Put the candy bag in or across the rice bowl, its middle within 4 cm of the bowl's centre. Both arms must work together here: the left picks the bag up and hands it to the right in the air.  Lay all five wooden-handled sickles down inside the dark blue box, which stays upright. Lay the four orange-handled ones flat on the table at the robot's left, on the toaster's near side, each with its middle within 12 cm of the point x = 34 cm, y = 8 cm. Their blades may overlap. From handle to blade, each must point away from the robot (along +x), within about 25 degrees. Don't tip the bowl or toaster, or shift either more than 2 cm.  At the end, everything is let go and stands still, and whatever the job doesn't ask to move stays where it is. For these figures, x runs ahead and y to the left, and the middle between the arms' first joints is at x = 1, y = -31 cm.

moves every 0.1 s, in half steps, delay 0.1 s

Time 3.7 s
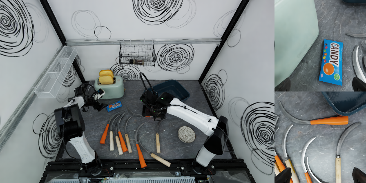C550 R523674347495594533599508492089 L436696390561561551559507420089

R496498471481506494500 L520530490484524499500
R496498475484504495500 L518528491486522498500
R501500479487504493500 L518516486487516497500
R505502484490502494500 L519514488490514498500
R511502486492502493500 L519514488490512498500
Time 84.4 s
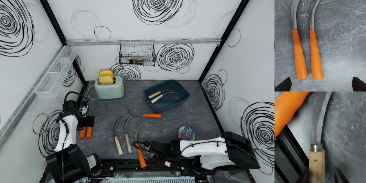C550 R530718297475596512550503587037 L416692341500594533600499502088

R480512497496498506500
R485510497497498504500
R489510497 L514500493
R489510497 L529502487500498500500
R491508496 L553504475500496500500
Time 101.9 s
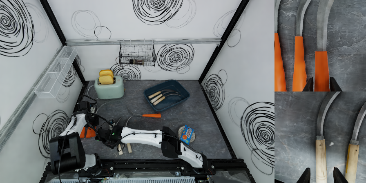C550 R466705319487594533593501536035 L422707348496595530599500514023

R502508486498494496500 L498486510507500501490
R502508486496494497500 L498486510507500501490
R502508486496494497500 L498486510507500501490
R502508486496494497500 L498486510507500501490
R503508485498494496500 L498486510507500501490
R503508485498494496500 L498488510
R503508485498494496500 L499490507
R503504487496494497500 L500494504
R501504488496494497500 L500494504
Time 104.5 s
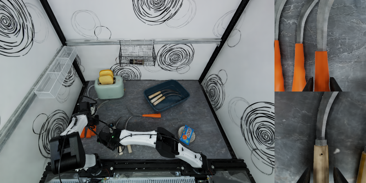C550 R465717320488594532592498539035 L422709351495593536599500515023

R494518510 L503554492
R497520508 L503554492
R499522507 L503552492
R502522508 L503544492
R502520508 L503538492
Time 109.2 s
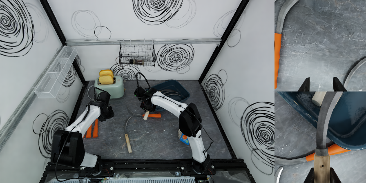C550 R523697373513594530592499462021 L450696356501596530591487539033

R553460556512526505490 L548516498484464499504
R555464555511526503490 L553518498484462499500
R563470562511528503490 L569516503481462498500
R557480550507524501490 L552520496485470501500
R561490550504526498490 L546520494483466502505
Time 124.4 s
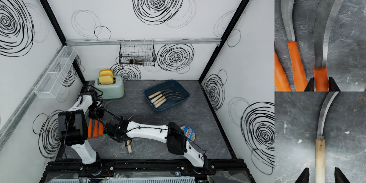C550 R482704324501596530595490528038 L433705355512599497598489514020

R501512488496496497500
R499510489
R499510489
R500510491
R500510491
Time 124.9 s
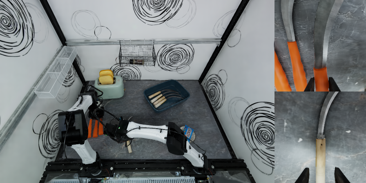C550 R482704323501596529595490529038 L433705355512599497598489514020

R501510493
R501510493
R500528496 L501506497
R500546500496500497500 L501514497
R501568506 L501522497
R497582513 L500526500
R497574513 L499530503
R494558514 L499532503
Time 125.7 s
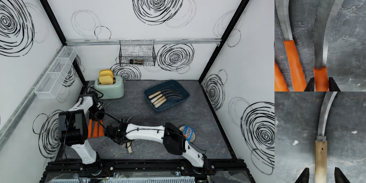C550 R482713323503596528595488529038 L433708353512599496598489514020

R493536513 L498534505
R493526508 L499536507
R498524505 L498540510
R502526504 L498544510
R505526504 L497544508
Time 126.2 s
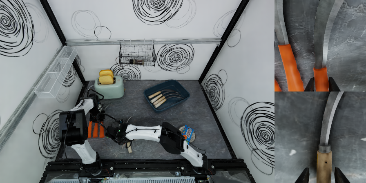C550 R481718325501596529595490529038 L433713353512599498598489514020

R505526504 L498540505
R505524504 L498534505
R504522503 L498530505
R505520502496500497462 L499526503497500499514
R506518499496500497462 L498522501496500500509
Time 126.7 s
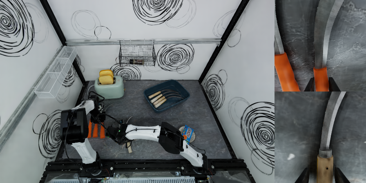C550 R481720326501596529595490529029 L433717353511599499598489514020

R507516501496500497481 L500518500496500500507
R507516501496500497481 L499518498
R506516499496500497481 L499516498
R506516499 L499516498
R507516501 L499516498
R506504499 L499504498
R506494499 L499492498
R508464498 L495458496498502501500
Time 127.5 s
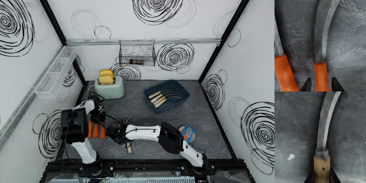C550 R481720326501596529595490529020 L433718354511599499598489514029

R509436500 L495424494503502501500
R519406511497506499490 L492398488516504505510
R527386522499512503490 L492382480527506509510
R544384534499518503490 L493406468528508510538
R553384542500522504490 L493442461525508510533
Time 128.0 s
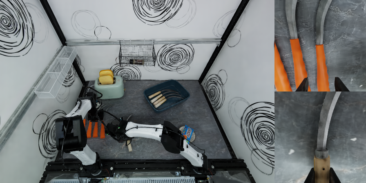C550 R483712327504596528595488527020 L432703352509599509599490511045

R556390543500524504490 L493474456521510510518
R562408547500526504490 L493480465522510511519
R568422549500528504490 L493474477526510511519
R570432549501528506490 L492470488531508511510
R571444551503530505490 L492474497525506510500
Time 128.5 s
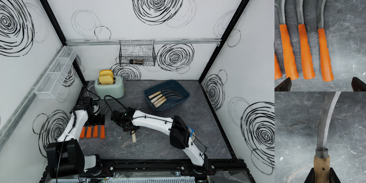C550 R493698338508596527599488512020 L432696342504597522600495505087

R576460551503530505490 L494480501520506508500
R575470554502532504490 L494482505517504507500
R555474537502524504490 L495488507512504505500
R550474542504524507490 L496490509509502504500
R555472542504524507490 L496494513508502503500
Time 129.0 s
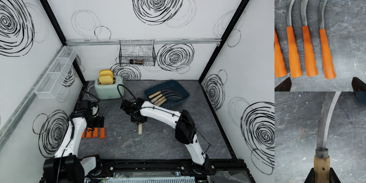C550 R506695349513596525599488494020 L431693340501595531600498502088

R564472550505528506490 L497494513505502502500
R550468544506524508490 L497494513505500502500
R551470546506524508490 L497494513505500502500
R552472545506524508490 L497494513505500502500
R561472554506528508490 L497494513507500501500
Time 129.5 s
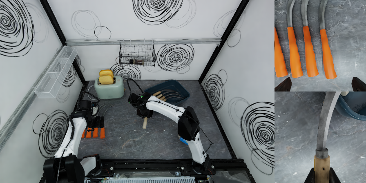C550 R517695358516596523597488480020 L431693340500595531600499502088

R550472544506524508490 L497494513507500501500
R550472544508524507490 L497494513507500501500
R551472546508524507490 L499494512
R557472554508528507490 L499494512
R548472545508524507490 L498494510
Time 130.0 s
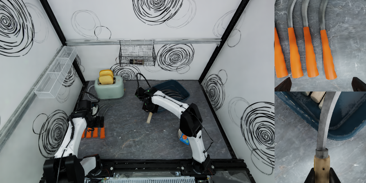C550 R527695366519596521594489466020 L431693340500595532600499502088

R548472550508524507490 L500496509
R549474551507524505490 L499496507
R555476559507528505490 L499496507
R549486547504524503490 L499496507
R553498542500524500490 L499496507
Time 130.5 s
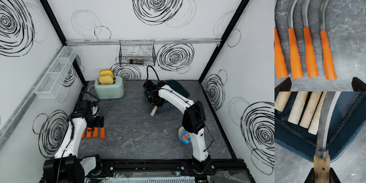C550 R539691379519596522586495449020 L431692340500595533600499502088

R555502542497524499490 L499496507
R560496552500528500490 L499496507
R550494542500524500490 L500498504
R550494535500522500490
R543494527497520499490
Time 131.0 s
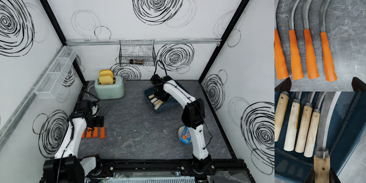C550 R549692389521596520577496437020 L431692341500594534600499502088

R539494527497518499490
R538496526497518499490
R536498518497516499490
R528498510497514499490
R522498507497510499490
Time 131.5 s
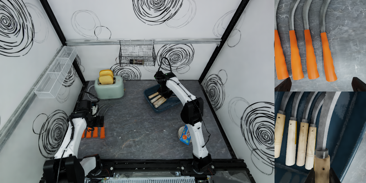C550 R556691395523596518571497429020 L431692341500594534600499502088

R520498508497510499490
R520500508497510499490
R522500509497510499490
R522500507497510499490
R518498504497508499490
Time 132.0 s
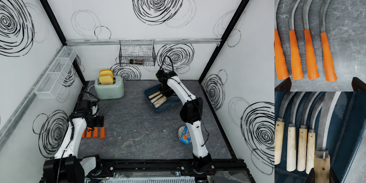C550 R558691397523596517568496427020 L431692341500594534600499502088

R512498501497506499490
R508500498
R507502496
R507502496
R506502499
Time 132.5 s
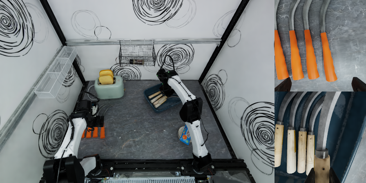C550 R559690398524596516567496426020 L431692341500594534600499502088

R506502499
R506502499
R506500499
R506500499
R506500499
R506500499
R506500499
R506500499
R506500499
R506500499
R506500499
R506500499
R506500499
R506500499
R506500499
R506500499
R506500499
R506500499
R506500499
R506500499
R507524501
R506546504495504498490
R506574504493502499490
R503580510496502500490
R500570509
R497570513500500500490
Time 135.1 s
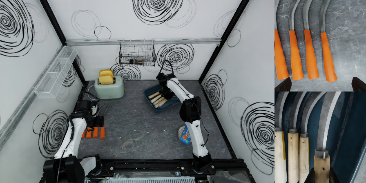C550 R561701397526596510565490425020 L431692341500594534600499502088

R495578512498500501490
R496570509
R497560508
R498548505
R497534504
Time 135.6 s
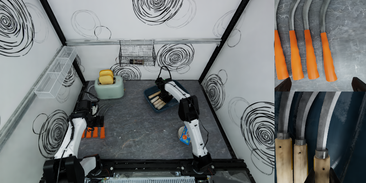C550 R561713398527596508565488425020 L431692341500594534600499502088

R497530504
R497524504
R498524501
R500520500500498500514
R501518497498498501509
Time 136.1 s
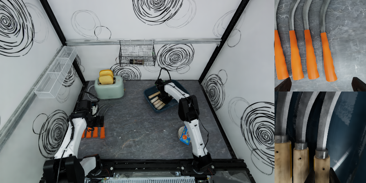C550 R561716399526596510565490425020 L431692341500594534600499502088

R501514497498498501508
R501510497
R501510497
R500510496
R500510496
R498498496
R497486495
R495454491
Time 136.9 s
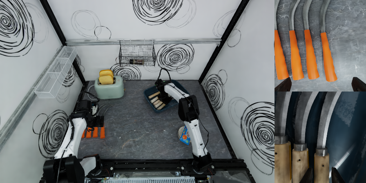C550 R561717399526596510565490425029 L431692341500594534600499502088

R493422490
R495394487503498501511
R501380475505498502511
R511382461511496499539
R517374458518494500533
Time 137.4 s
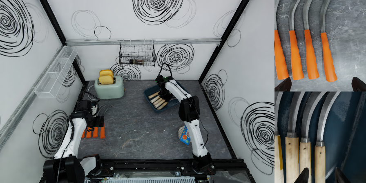C550 R561706398526596511565491425047 L431692341500594534600499502088

R518392464522494500534
R514418479525494501517
R508456494518494500509
R502478504511494499500
R497484508508494498500
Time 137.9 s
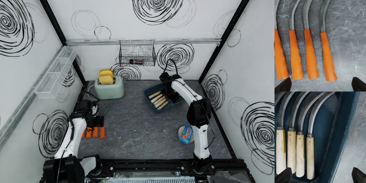C550 R564691392525595519566498425088 L431692341500594534600499502088

R498484505508496498500
R499484503506496499500
R499484503506496499500
R498484501505496497500
R498484501505496497500
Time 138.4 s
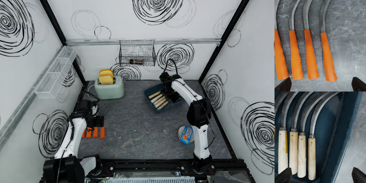C550 R564691392525595520566499425088 L431692341500594534600499502088

R500484500505496497500
R500484500505496497500
R500484500505496497500
R500484500505496497500
R500484500506496499500
R500484500506496499500
R498484501504496500500
R498478501506496499500
R498478501506496499500
R499478503506498499500
R498478501506498499500
R498478501507498501500
R498478501507498501500
R496478502507498501500
R498478501504498500500
R498478501
R497478499
R498478501504498500500
R498478501504498500500
R498478501504498500500
R498478501504498500500
R496478502505498502500
R498480501504498500500
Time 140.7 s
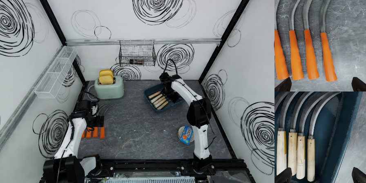C550 R564692392525595520567498425088 L431692341500594534600499502088

R497482499
R498482501
R498482501
R498484501
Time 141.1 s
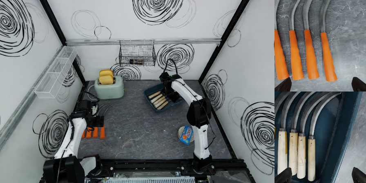C550 R564691393526594521567498425088 L431692341500594534600499502088

done
